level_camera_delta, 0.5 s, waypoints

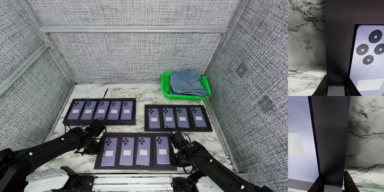R 170 772 155, -14 99 2, 99 14 -1, 31. L -262 772 211, 9 100 0, 100 -9 2, 29. Camera 800, 0 77 64, 100 0 0

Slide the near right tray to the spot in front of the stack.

R435494508503500503489 L444498510505502496489
